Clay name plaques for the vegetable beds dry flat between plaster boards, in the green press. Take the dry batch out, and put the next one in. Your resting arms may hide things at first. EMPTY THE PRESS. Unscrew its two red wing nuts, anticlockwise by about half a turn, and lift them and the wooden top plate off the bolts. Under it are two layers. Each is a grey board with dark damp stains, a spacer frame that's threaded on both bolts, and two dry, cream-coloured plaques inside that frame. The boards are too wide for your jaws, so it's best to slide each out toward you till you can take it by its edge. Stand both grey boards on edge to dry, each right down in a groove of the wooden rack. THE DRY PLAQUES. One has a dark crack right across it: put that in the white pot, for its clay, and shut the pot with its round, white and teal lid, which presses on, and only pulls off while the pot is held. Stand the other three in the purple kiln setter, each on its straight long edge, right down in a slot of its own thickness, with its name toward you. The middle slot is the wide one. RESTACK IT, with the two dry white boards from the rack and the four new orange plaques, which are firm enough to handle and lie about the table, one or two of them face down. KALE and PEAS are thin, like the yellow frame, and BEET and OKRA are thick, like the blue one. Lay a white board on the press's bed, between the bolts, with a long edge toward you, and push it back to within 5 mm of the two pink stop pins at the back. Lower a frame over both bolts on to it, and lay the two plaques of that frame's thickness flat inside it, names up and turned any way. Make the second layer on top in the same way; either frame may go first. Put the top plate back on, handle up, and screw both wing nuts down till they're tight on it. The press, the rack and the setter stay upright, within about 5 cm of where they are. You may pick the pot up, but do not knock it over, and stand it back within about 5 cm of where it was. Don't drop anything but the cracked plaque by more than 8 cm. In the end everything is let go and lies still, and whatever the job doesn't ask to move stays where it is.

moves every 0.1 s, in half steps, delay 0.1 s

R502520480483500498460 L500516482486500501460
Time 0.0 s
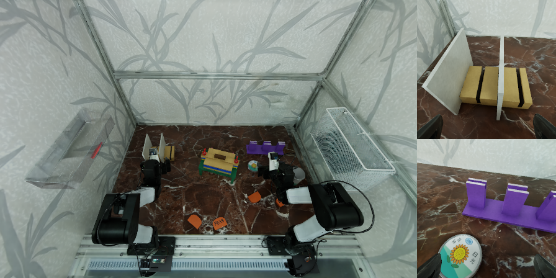C551 R583703373489539591599494514095 L432696375481540590598507518095

R502542459467500498460 L501534463472500502460
R503508446467498498469 L507508447469504502469
R503466443473496497490 L514474440472508502490
R501430442477494498495 L524440438477516501495
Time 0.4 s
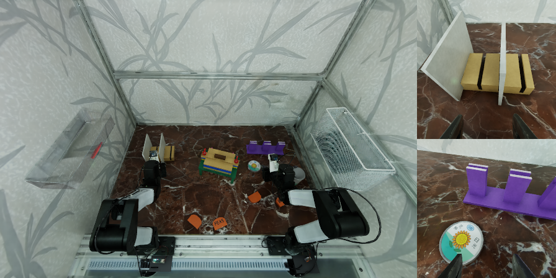C551 R583704368489548587599495515048 L431699370481549585598510517049

R497418444479490497500 L532424440476524500500
R498428439470484497500 L538432437467536500500
R503444430461480495500 L540446431457544499500
R506458425450476493500 L541462424448552499500
